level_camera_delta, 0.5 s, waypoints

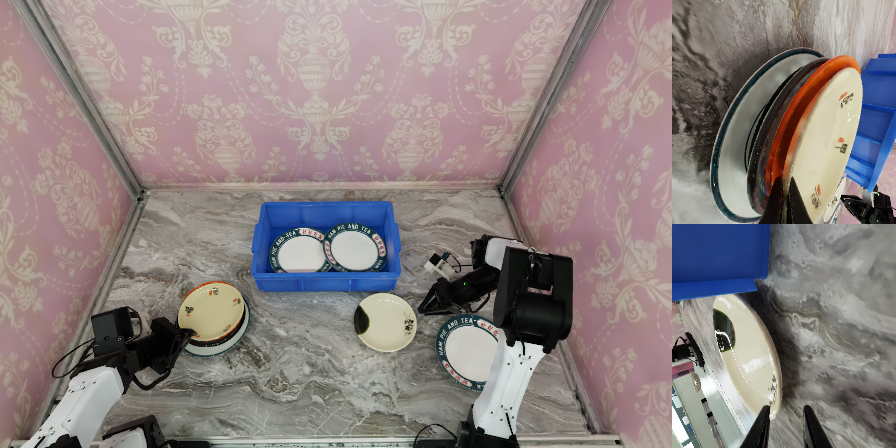R 210 852 426, -71 69 -11, 68 72 13, 24. L -337 832 360, 37 69 62, 37 -73 58, 4. Camera 887, 0 78 63, 100 1 0

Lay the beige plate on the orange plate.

R466515492499500501499 L497507505504500504513
